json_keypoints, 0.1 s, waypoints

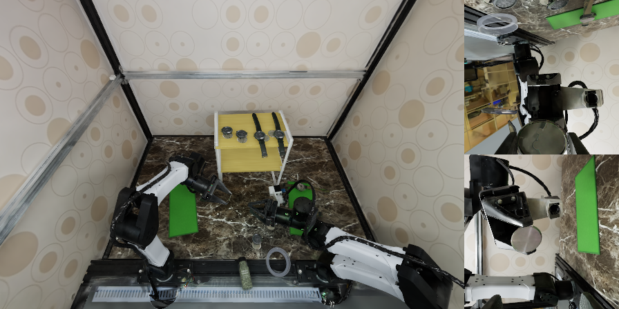R 181 -28 196, 33 93 -16, 4 -18 -98, 59. L 222 70 202, -30 -87 -39, 91 -39 17, 39. Camera -119 53 876, 64 0 -77, 0 -100 1
{"right": {"points": [141.1, -139.8, 214.9, 179.4, -21.1, 234.8, 182.4, -35.3, 157.1]}, "left": {"points": [257.7, 175.1, 248.1, 248.3, 59.1, 206.7, 195.2, 81.9, 196.5]}}

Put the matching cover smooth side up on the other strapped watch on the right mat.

{"right": {"points": [143.4, -128.4, 232.5, 179.1, -12.4, 268.2, 189.9, -18.9, 189.5]}, "left": {"points": [248.5, 168.1, 257.3, 239.6, 48.3, 230.5, 188.4, 66.8, 221.4]}}
